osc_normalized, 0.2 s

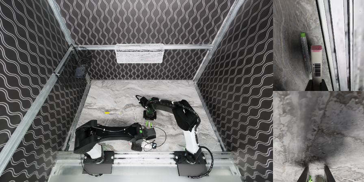R 280 -49 16, -1 0 -100, -11 -99 0, 22. L 65 46 74, 0 0 -100, -98 20 0, 11. Camera -135 48 899, 63 1 -77, 0 -100 -1

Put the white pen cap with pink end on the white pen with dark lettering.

[0.001, 0.004, -0.006, 0.006, -0.003, -0.002, 0.53, 0.000, 0.000, 0.000, 0.000, 0.000, 0.000, 1.00]
